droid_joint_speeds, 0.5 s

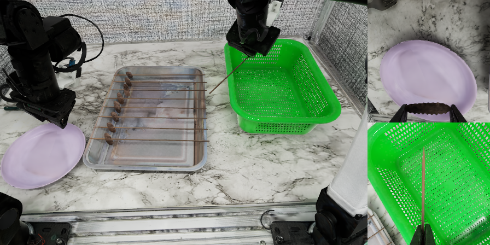R joints 23 103 90 -56 24 56, 407 -208 170, 46 -26 -85, -60 -79 -8, 1. L joints -17 84 62 -70 -15 -3, 234 277 111, 5 25 -97, -25 -93 -26, 45. Camera -124 -39 500, 66 2 -75, 0 -100 -2

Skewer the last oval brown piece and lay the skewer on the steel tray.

[0.21, -0.13, -0.18, 0.19, -0.22, -0.50, 1.00, -0.10, -0.09, -0.07, 0.27, -0.21, 0.59, 0.52]
